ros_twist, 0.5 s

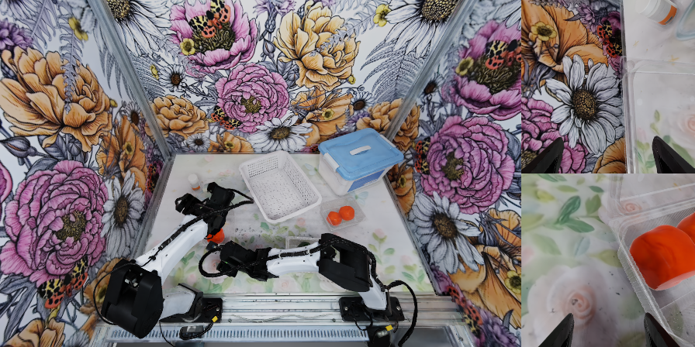R 171 217 46, 39 63 -67, 90 -40 14, 61. L 298 341 195, 52 73 -44, -4 -49 -87, 80. Camera -120 74 891, 64 0 -77, 0 -100 0

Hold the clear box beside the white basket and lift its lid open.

right_twist: {linear: {x: -0.027, y: -0.009, z: 0.014}, angular: {x: -0.01, y: 0.02, z: -0.02}}
right_gripper: {position: 0.060}
left_twist: {linear: {x: 0.008, y: -0.061, z: 0.037}, angular: {x: -0.01, y: 0.02, z: -0.03}}
left_gripper: {position: 0.080}
